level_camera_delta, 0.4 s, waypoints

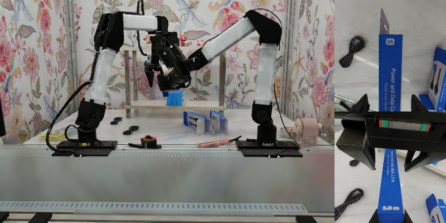R -13 147 1291, -35 39 85, 91 -8 41, 22. L -45 141 1359, -6 99 10, 91 1 42, 49. Camera 333, 0 19 98, 100 1 0

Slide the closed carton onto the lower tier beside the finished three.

R516527508504511499498 L489486502502508500501
